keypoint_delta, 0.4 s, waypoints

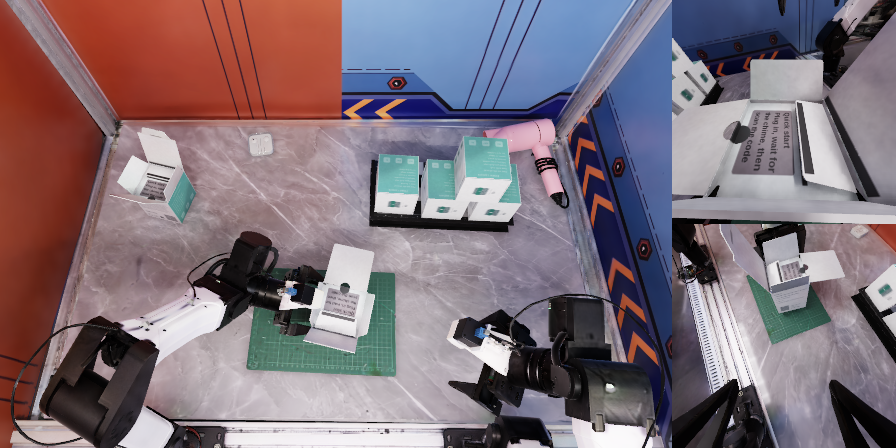R 201 740 126, -58 77 27, 43 0 91, 93. L -27 845 233, 92 36 -15, -21 13 -97, 81. Camera 950, -1 90 44, 100 1 0

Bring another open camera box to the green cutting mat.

R500500500498500496502500505 L500500497498489496502496482
